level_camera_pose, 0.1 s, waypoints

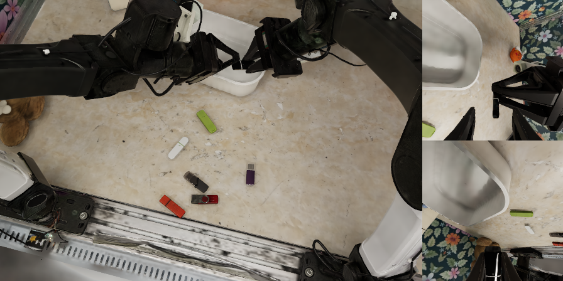R 78 586 418, -56 81 16, 21 33 -92, 16. L 27 564 408, 80 50 35, 58 -79 -19, 42. Camera 733, 0 92 40, 100 0 0
R520646354444581516521533408016 L507641352580550535558421481042

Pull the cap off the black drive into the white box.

R518645356443580519520536409000 L508641353579549536557420482042
